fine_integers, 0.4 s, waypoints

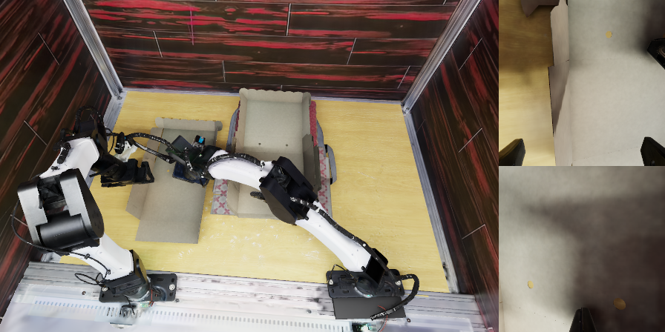R 359 213 16, 38 40 -83, -8 -88 -46, 0. L 294 342 88, 17 -26 -95, -7 -97 25, 89. Camera -173 2 889, 54 0 -84, -2 -100 -1
35936,21305,1602,-26265,2360,-4935,0,29370,34198,8807,28699,-656,2609,8940

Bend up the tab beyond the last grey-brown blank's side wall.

35744,21092,812,-26405,2237,-4820,0,23809,36616,6793,29471,-878,2829,8897
